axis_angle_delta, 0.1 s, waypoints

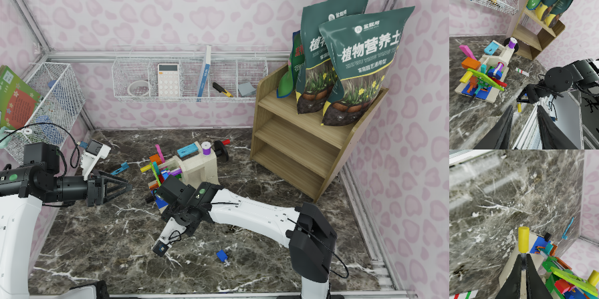R 204 101 148, 15 45 -88, 44 77 47, 7. L 230 200 323, 34 -83 -44, -65 -54 53, 35. Camera -122 -55 879, 64 0 -77, -1 -100 -1

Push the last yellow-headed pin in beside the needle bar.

right position: 2.9 1.3 6.6; rotation: 0.79 -0.47 -0.39 14.4; gripper: 0.0
left position: 0.0 0.0 0.0; rotation: -0.98 0.01 -0.18 0.3; gripper: 3.4
